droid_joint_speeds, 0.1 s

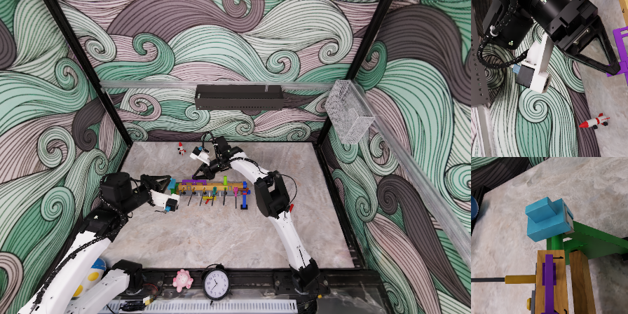R joints 33 142 124 -41 -60 -21, 393 121 144, -24 87 -43, 87 -1 -49, 9. L joints -12 47 44 -20 19 100, 283 186 284, 78 -51 -36, -28 23 -93, 17. Camera -134 -53 896, 65 -1 -76, 0 -100 1

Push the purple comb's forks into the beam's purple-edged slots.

[0.02, -0.05, -0.19, 0.15, 0.01, 0.02, 1.00, 0.00, 0.00, 0.00, 0.00, 0.00, 0.00, 0.83]
